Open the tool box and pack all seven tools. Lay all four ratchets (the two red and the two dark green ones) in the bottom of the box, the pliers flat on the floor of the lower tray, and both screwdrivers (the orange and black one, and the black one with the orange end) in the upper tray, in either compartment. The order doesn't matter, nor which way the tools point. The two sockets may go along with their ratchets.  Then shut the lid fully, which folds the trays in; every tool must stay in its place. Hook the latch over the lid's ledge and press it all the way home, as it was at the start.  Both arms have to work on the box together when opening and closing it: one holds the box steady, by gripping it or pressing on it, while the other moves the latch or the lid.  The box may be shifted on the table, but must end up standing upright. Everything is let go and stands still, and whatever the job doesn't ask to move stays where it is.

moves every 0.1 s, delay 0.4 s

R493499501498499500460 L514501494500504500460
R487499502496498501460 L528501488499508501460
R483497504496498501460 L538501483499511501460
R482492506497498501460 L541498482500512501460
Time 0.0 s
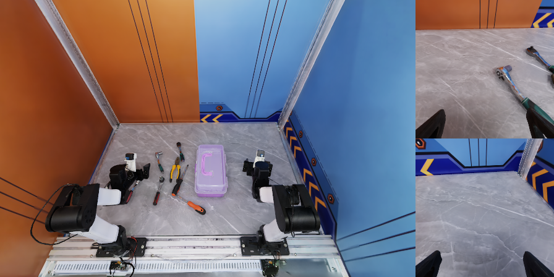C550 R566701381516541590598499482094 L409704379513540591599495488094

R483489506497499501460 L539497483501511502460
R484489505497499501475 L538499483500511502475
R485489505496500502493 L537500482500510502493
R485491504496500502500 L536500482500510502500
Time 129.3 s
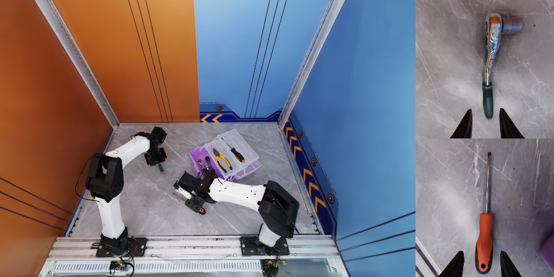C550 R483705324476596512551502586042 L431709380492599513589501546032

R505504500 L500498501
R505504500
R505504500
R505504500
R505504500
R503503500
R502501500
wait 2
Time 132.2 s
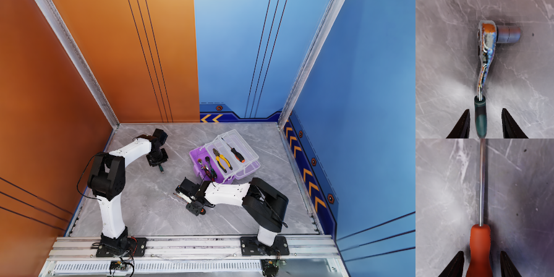C550 R483720325479597512553501585042 L432715384493598518588497548037

R498501502 L496523492495500501500
R498501501 L496523491495500501500
R498501501 L497523492495499501500
R498501501 L497522492495499501500
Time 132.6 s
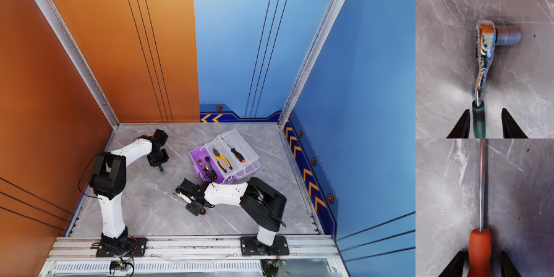C550 R483720325478597513553501585042 L432716385493598518588497548037

R498501501 L497521492495499501500
R498500501 L497521492495500501500
L497521492495500501500
L497521493495500501500
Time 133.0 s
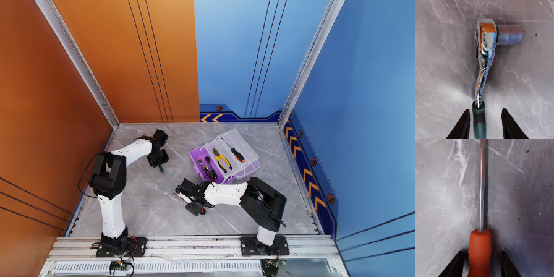C550 R482720325478597513553501585042 L432717384493598518588497548037

L497521493495499501500
L497521492495499501500
L497521493495499501500
L497521493495500501500
L497521492495500501500
L497521493495500501500
L497521493495499501500
L497521492495499501500
L497521493495499501500
L497521493495500501500
L497521493495500501500
L497521493495500501500
L497521493495499501500
L497521492495499501500
L497519493495499501500
L497519493496500501500
L497520494496500501500
L497520494496500501500
L497518494496499501500
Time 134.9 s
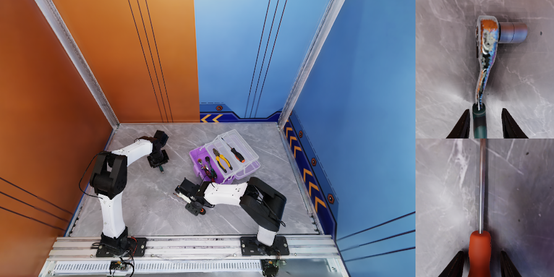C550 R482720325477597513553501585042 L432718384493598517588498548037

L498516494497499500500
L498515494497500500500
L497515494497500501500
L498513495497500501500
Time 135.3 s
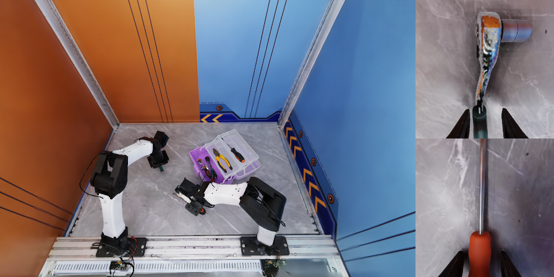C550 R482720326477597513553501585042 L432720384493598516588499548037

L498513495497499500500
L498513495497499500500
L498513495497499500500
L497513494497500501500
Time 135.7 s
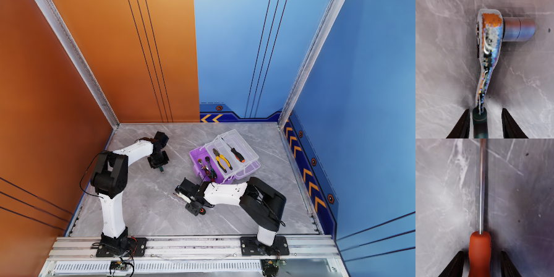C550 R482720326477597513553501585042 L432720384493598516588498548037

L497513494497500501500
L498512495497500501500
L498511496497500500500
L498510496
L498509497
L498509497
L498509496
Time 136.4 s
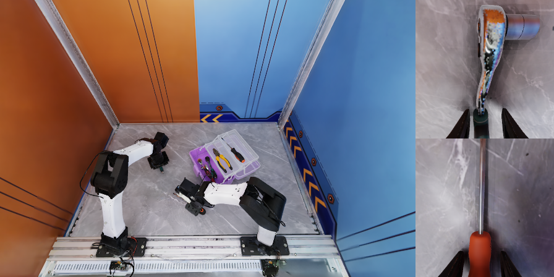C550 R482720326477597513553501585042 L432721383493598516588499548037

L499509497
L499509497
L499509496
L499509496
L499508497
L499509497
L499508497
L499509497
R500500500500500500460 L499508497498500500464
R500500500500500500460 L499508497498500500464
R501500500500500499478 L499508497498500500485
R501500500500500499478 L499508497498500500486
R501500500500500499478 L499508497498500500486
L499508497498500500486
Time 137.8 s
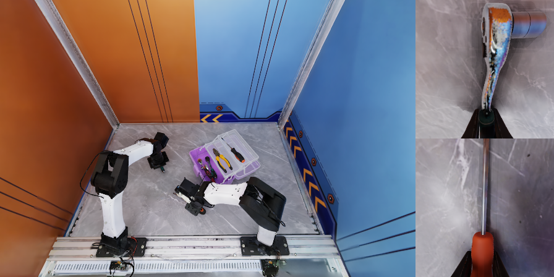C550 R482720325477596513553501585023 L431721383492598516588499548015

L499508496
L499508496
L499507496
L499508496
R504486499 L499508496
R506471498 L499507496
R506466497 L499507496
R508455501500501502490 L499508496
R509448506501502504490 L499508496
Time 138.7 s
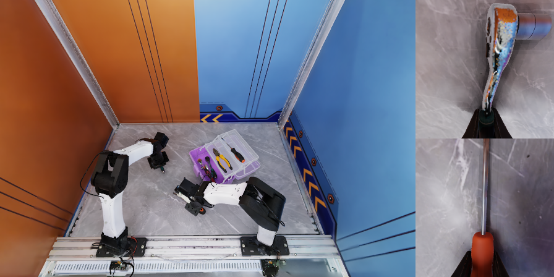C550 R482720326478597513553501585023 L431721383492598516588499548015

R509450509501503504490 L499508496
R519448518501505504490 L500491495
R529447526501506503490 L501474493
R538445534500508503490 L508458490498499499490
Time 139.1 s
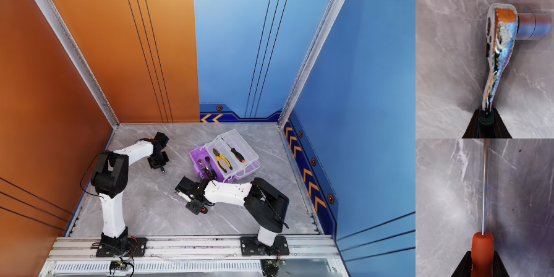C550 R485713326482598512555500584023 L431721383492598516588499548015

R540444537501508503490 L516442490500498497490
R539446535500507503490 L533433489505497493490
R539449532500506503490 L548427487508496490490
R526463517500502503490 L541440489508497491490
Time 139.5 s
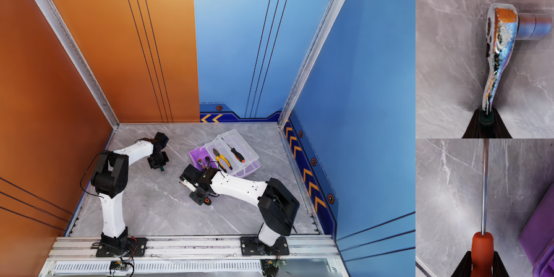C550 R493700335483597515563499577023 L431720381491599512588502548015

R522471513499501503490 L538450490507496491490
R521476512499500503490 L533458490506494491490
R523472519500502504490 L536457489506493491490
R517478518501502504490 L532457493508495491490
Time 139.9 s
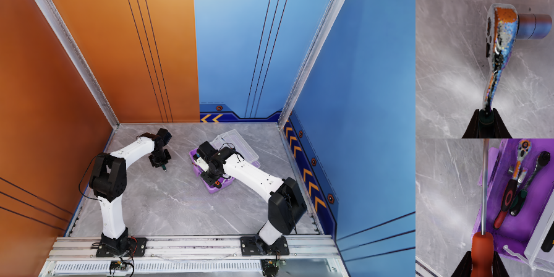C550 R505686350485597519573498568023 L441707378496599513587497549015

R516483518500501503490 L536454493509496490490
R518486519499501503490 L537454493509495489490
R522483525500502503490 L542453491509495489490
R518484520501502504490 L535458493509496490490
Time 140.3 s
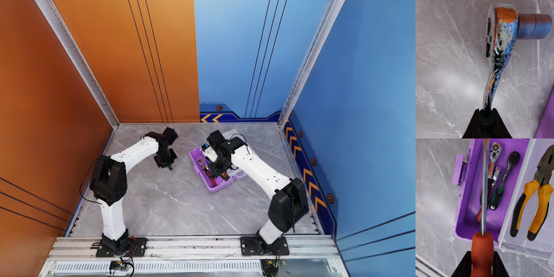C550 R514680356486597519577499563023 L450704374499599513584494554015

R517486519501501504490 L536459492509496489490
R518489520501501504490 L536461491509495489490
R522489527501503504490 L543460491509494487490
R518490521502502504490 L537461494509496488490
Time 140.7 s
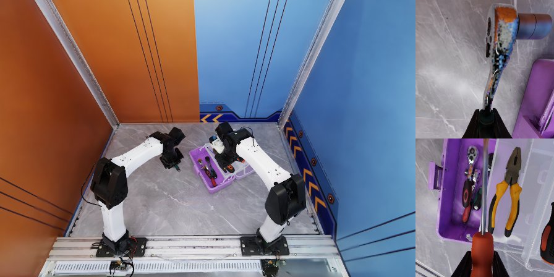C550 R521678364488597519581499558023 L460699371504599516582487556015

R517491521502501504490 L540462495510496487490
R517492522502501504490 L541464495510495487490
R522492530503502504490 L547465493510494486490
R517492523503502504490 L540465496510496488490
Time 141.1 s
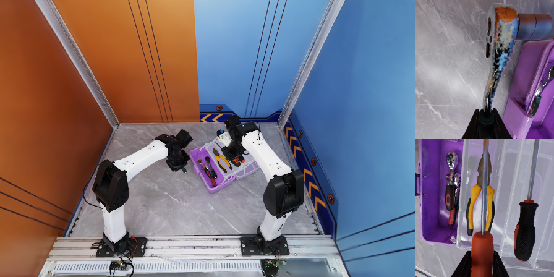C550 R529677372489598519585499553023 L470697366508598517579483559015

R517493521503502504490 L541468497510496487490
R517493522503501504490 L542472497509495487490
R522493529503502504490 L548474495509494487490
R525504527503502504490 L552484496509496487490
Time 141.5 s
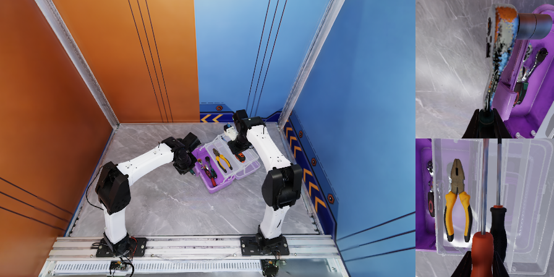C550 R537678380490598519588499548023 L481695362514597520576477561015

R523514521502500504490 L551496499508496487490
R513514513502498504490 L540500505506496489490
R506515510503497504490 L530510510505497491490
R501516508504496504490 L525517511503499492490
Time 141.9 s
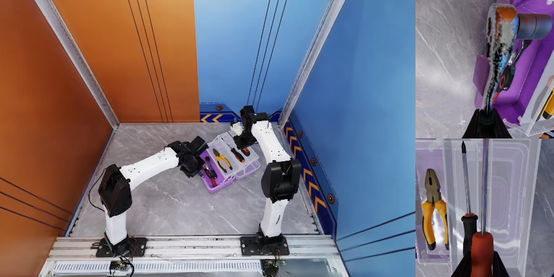C550 R545679388491597520590499543023 L492694358520595524572469562015

R499512507504496504490 L521514509503500492490
R498511507505497504490 L523515509503506493490
R497509508506497504490 L524510510504510492490
R497509506505497504490 L524505510504512493490
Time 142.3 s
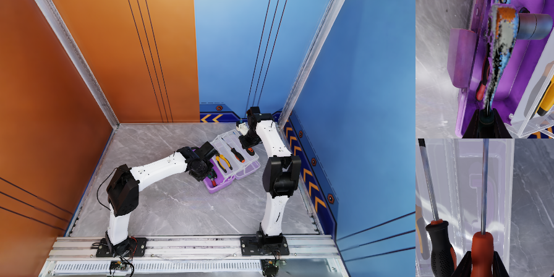C550 R550686390491598518591500542023 L500701359525594525568465564015

R497501506505497504490 L523503509505516494490
R497497503504498503490 L521499509506517495490
R497496502503498503490 L520499509505517495490
R497496501503498503490 L518497506503514495490
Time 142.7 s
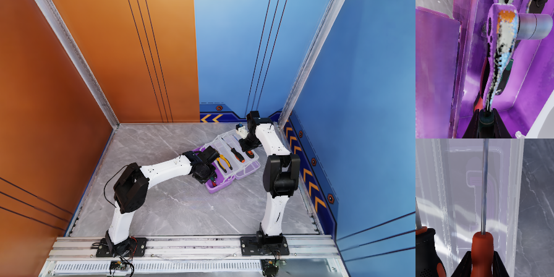C550 R550692391490598519590500543023 L504710360527593523571464561015

R497495501503498503490 L519498504502514495490
R497495501503498503490 L519499505503514496490
R497495501503498503490 L519502505503514496490
R497495500503498503490 L517504504503514497490
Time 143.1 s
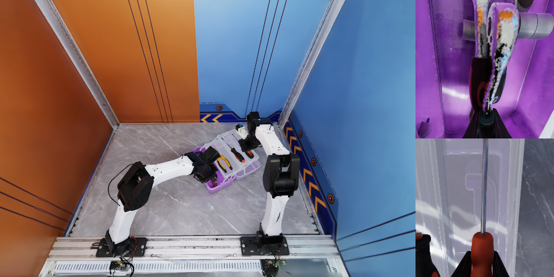C550 R550692392490597520590500543023 L506712362531592522578462550015

R497495501503498503490 L516506504502514498490
R497495500502498503490 L515507504502511498490
R497495500502498503490 L512507503501508498490
R497495500502498503490 L506507501501505499490
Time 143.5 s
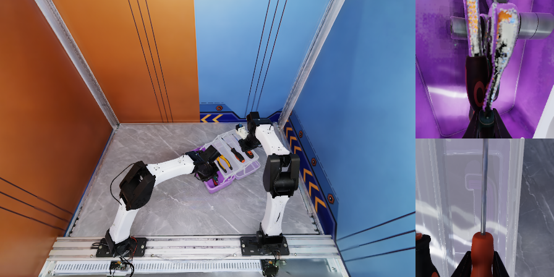C550 R550692392490597520590500543023 L509712363535592521582460542015

R497495500502498503490 L504502500501504499490
R497495500502498503490 L501500498500503500490
R497495500502498503490
R498495500502499502490 L501500498
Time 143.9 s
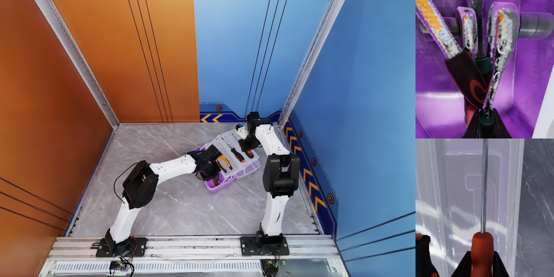C550 R550692392490597520590500543023 L512714365538590519583457535015

R499495500
R499495500 L501500498
R499495500
R499495500
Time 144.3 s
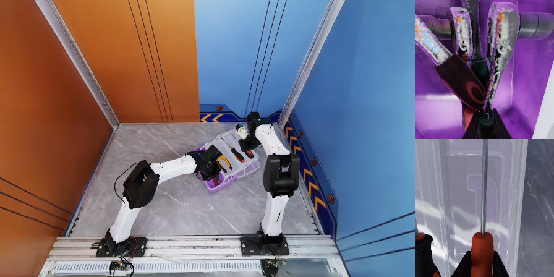C550 R550692392488597520590502544023 L512714364538590519584457534015

R499495500
R499495501
R499495500
R499495500
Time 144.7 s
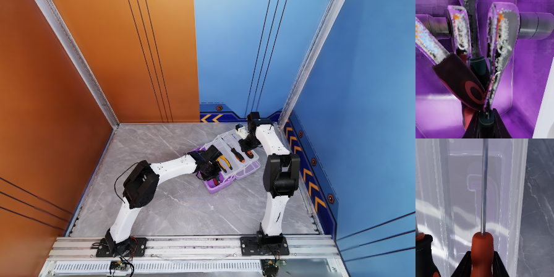C550 R550692392488597520590502544023 L513714364538590519584457533015

R499495500
R499495500
R499496500
R499496500
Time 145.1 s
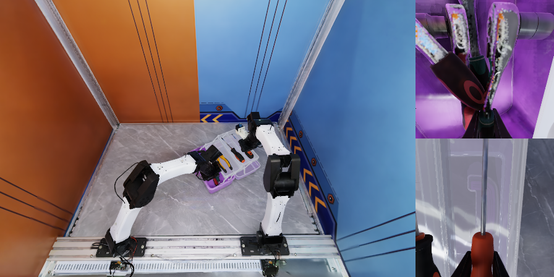C550 R550692392488597521590502544023 L513714364539590518584457533015

R499496501
R499496501
R500496501
R500496501
R500496501
R500496501
R500496501
R500496501501500500514 L500500500500500500514
R500496501501500500510 L500500500500500500512
R500496501501500500508 L500500500500500500510
R500497501
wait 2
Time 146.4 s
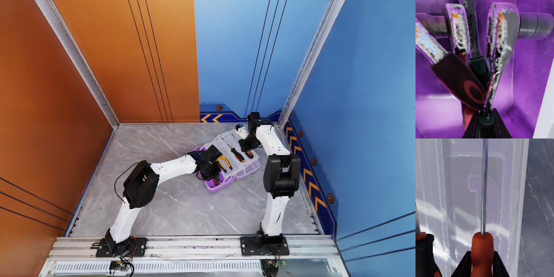C550 R550692392487597521590502545034 L512714364538591518584458533026

hold
R495485499 L497493499499494500500
R491470497 L493487497498488499500
R489463495 L491483496498485499500
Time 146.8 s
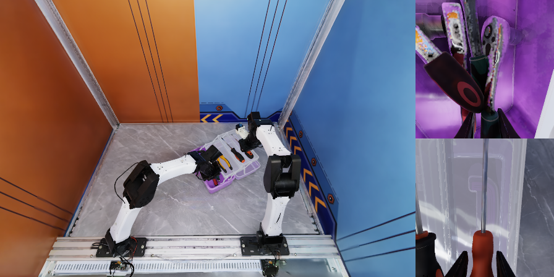C550 R550691392487597521590502545033 L512714364538591518585458533026

R491469482500505504500 L486473494498480499500
R494479468499511509500 L483462493499476499500
R502491464499515512500 L480451492500476500500
R507497470500517513500 L480443491502478500500
R511503482501516512500 L481443491503481500500
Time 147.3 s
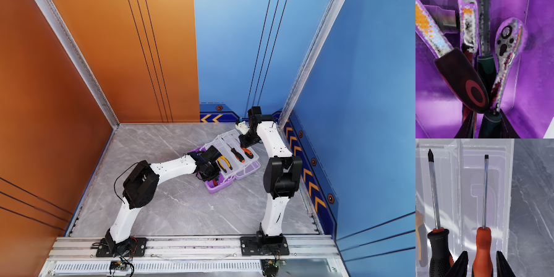C550 R548681393487596526589500545033 L511714363537591518580459543026

R512506487502517513500 L480442493507489501500
R511506486503517514500 L479441495510496501500
R509504488503515512500 L483446497511500500500
R510501488505516514500 L482455500514507500500
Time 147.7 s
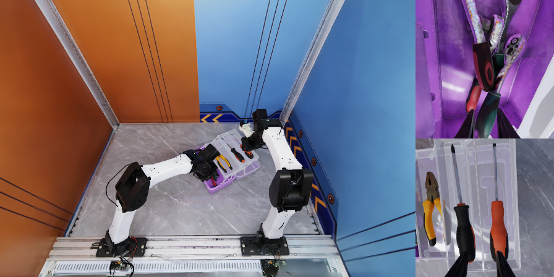C550 R550676381480594529594509533033 L505704360531592523571462559026

R511501487506518515500 L480468501517514500500
R514505483505520518500 L478481503518519501500
R514505485505520519500 L481483507520522499500
R512506490506519520500 L486480514522523497500
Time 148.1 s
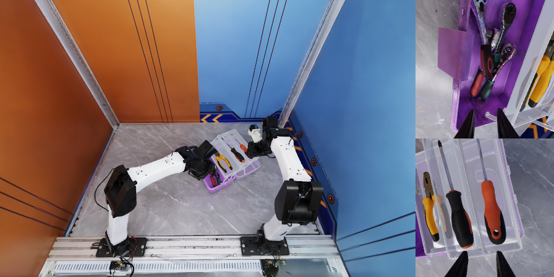C550 R554676375475590536596519519033 L500692359529591529570459558026

R509509492505519521500 L489477514523524495500
R508512494505518522500 L493476513522525494500
R507512496505518522500 L494475512522526494500
R506514498505517523500 L495476511523526494500
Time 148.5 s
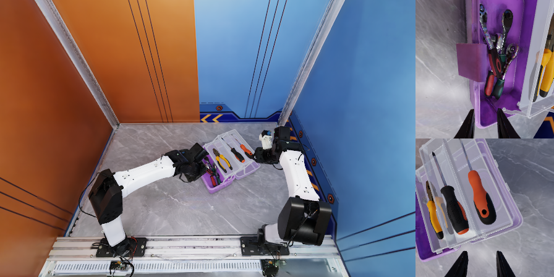C550 R560677367470584546594534501033 L491694357530590533582458539026

R505515500505516523500 L495477510523526494500
R505516502505515524500 L496478509524526494500
R504517504505515524500 L498477510525526493500
R503518506505515524500 L499478510526526494500
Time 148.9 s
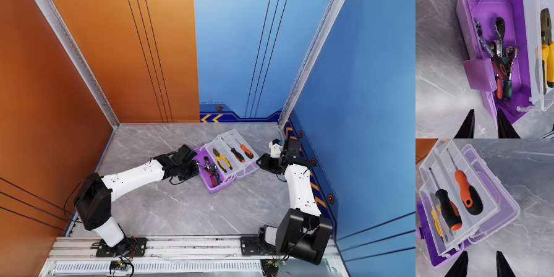C550 R563681362464576555584551484033 L484695359539585536588454514026

R503518507505514524500 L500478510526526494500
R503518509506514525500 L502478510527526494500
R503519511506514525500 L502478509528525494500
R503521511506513525500 L503479509529525494500
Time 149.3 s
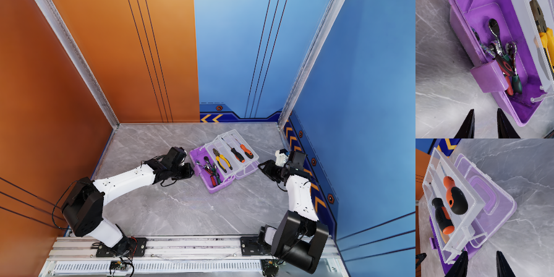C550 R565688360459566563567568472033 L479697359547580538588454488026

R503522511505513525500 L504478509530524494500
R504521511506513525500 L505478509531524494500
R504519511506513524500 L506478509531523494500
R504510511506509517500 L508474509526518494500
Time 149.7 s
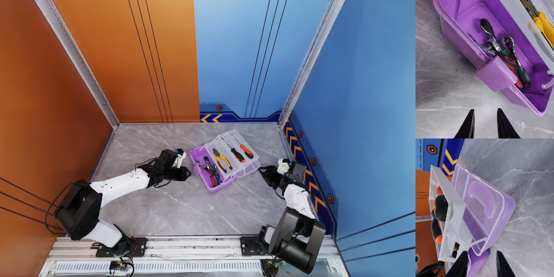C550 R566696361455555571545582465033 L475700359556574538582458462026

R504499510507506510500 L509475509527517493500
R504491509507503504500 L508478508528518494500
R502495505505501502500 L506485506528518494500
L506485507527517495500
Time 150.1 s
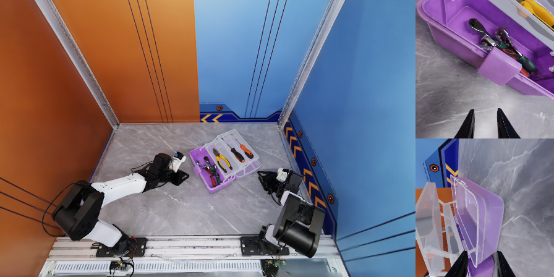C550 R566705361454545577519589460033 L473703359563567538573466440026

R499504500 L508485508526516495500
R499505499 L508485508524515495500
R499506499 L508485507523514495500
R499507498 L508486506523513495500
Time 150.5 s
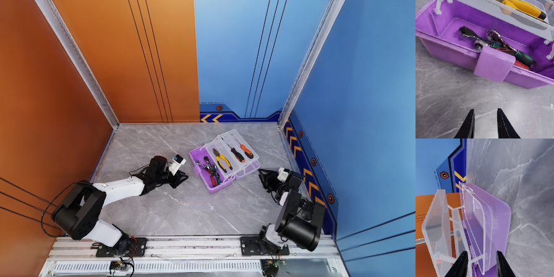C550 R568702364455539581517592465033 L473705359570560539562477426026

R499507498 L508485505521512495500
R499507498 L507482506517509495500
R498507498 L507479507514506495500
R498507498 L507479507511504495500
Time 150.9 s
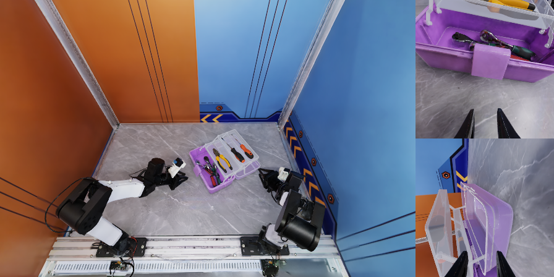C550 R568702364455538581517592466033 L473707360574554539553488416026

R498507498 L507481505509503495500
R498507498 L506482505508503495500
R499507498 L506483505507502495500
R499507498 L505484504507502495500
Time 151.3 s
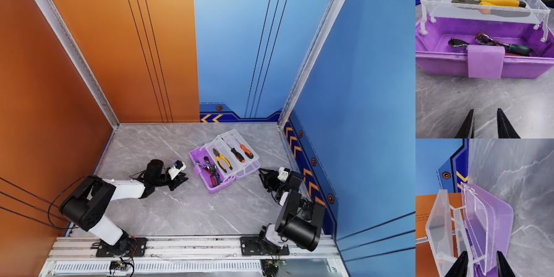C550 R568702364455538581517592466033 L473707360577551539548494413026

R499506499 L505484504507502496500
R499506499 L505485504507502496500
R499506499 L505484504506502496500
R499506498 L505484504506502496500
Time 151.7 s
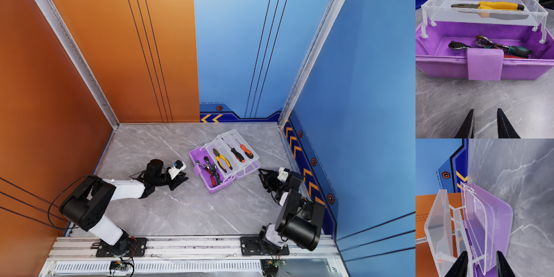C550 R568702364455538581517593466033 L474706360577550539548495412026

R499506498 L505484504506502496500
R499506498 L505484504506502496500
R499506498 L505485504506502496500
R499506498 L505485505506502496500
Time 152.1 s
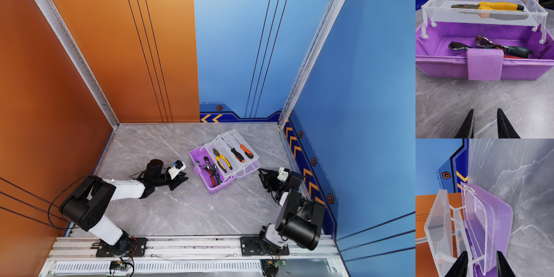C550 R568702364455538581517593466033 L474706360577550539548495412026

R499505499 L504487504506501497500
R500502500 L503488504505501497500
L503489504504501498500
L502490503504501498500
L502491503504501498500
L502491503504500498500
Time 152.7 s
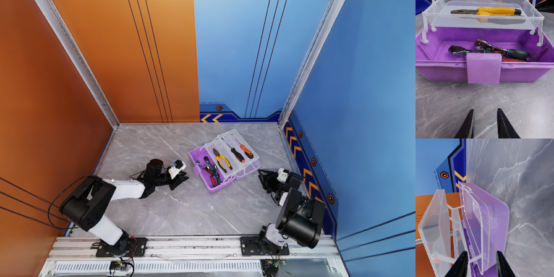C550 R567703364455538580516592465033 L474705360578548539547496412026

L502491504504500498500
L502491503503500498500
L502492503503500498500
L502492503503500498500
R497503507500501500494 L506492506500500504540
R495506513500501500494 L510492508497500510540
